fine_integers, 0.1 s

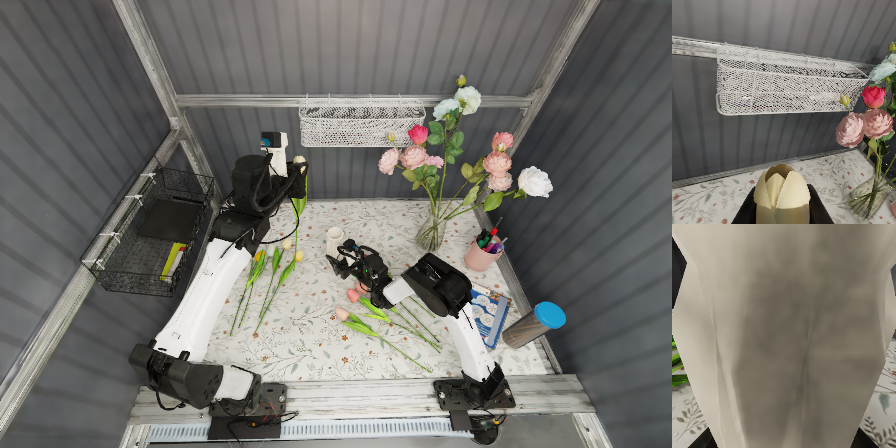R 430 63 80, 72 68 -10, 69 -73 0, 61. L 426 151 463, 91 -40 -13, -37 -91 21, 25. Camera -110 74 887, 64 -1 -77, -2 -100 0
42973,6341,7956,-18744,-7449,-17022,6147,42566,15054,46307,20929,-2118,17504,2470

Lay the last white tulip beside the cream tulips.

42973,6341,7956,-18739,-7469,-16996,5655,40972,16496,35930,24803,-2664,14833,1943
